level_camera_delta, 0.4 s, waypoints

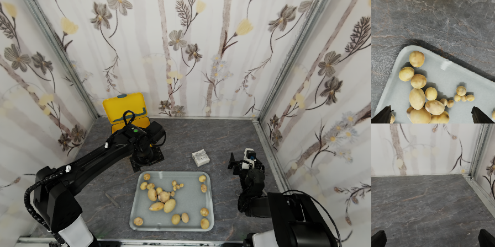R 282 672 406, 11 15 98, 99 -1 -11, 95. L -156 644 347, -1 99 12, 90 -5 44, 84. Camera 803, 1 73 68, 100 -1 0

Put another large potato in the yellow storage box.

R500500500500500500501 L590525372485456497501
